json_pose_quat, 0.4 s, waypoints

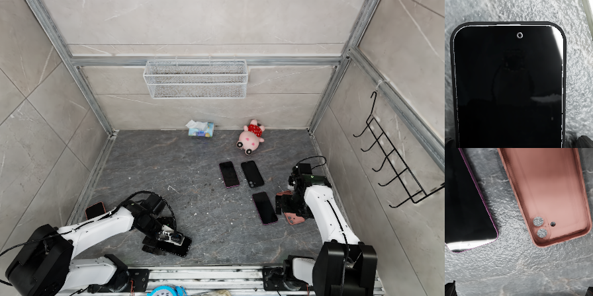R 208 -326 102, 7 -1 -100, -11 -99 0, 90. L 130 154 18, -14 -34 -93, -95 32 2, 91. Camera -117 -57 888, 64 -1 -77, -1 -100 0
{"right": {"position": [0.208, -0.326, 0.102], "rotation": [0.001, 0.998, -0.057, 0.034], "gripper": 0.090}, "left": {"position": [0.130, 0.154, 0.018], "rotation": [0.159, 0.576, -0.795, 0.099], "gripper": 0.091}}

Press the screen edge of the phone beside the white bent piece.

{"right": {"position": [0.184, -0.243, 0.091], "rotation": [0.006, 0.997, 0.075, 0.022], "gripper": 0.091}, "left": {"position": [0.133, 0.154, 0.055], "rotation": [0.165, 0.599, -0.777, 0.103]}}
